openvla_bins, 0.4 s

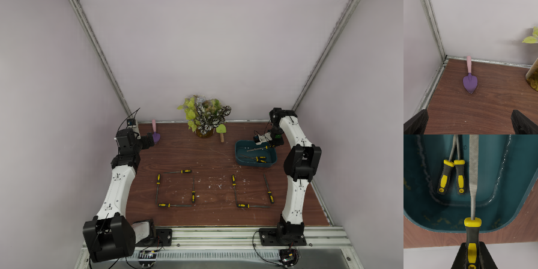R 416 65 955, 17 62 76, 4 -78 63, 14. L -307 6 818, -12 -39 91, 99 -13 8, 93. Camera 897, -2 -65 -76

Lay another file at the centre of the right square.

109 152 102 127 148 160 0 128 128 128 128 128 128 255
